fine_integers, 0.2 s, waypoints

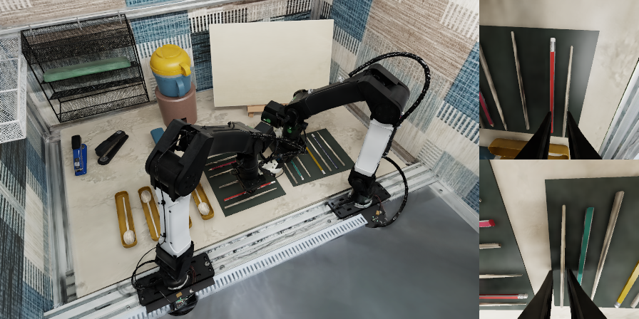R 233 -163 23, 8 2 -100, -8 -100 -2, 22. L 159 9 45, 5 -10 -99, -100 -3 -5, 22. Camera -382 294 851, 61 -28 -74, -42 -91 0
23334,-16252,2339,-31177,1185,-1217,2192,15904,867,4491,22283,-21645,1643,2160

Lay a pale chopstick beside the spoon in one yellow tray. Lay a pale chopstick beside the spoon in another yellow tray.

23312,-16229,2345,-31175,1185,-1226,2182,15196,489,3210,21920,-21709,1456,2224
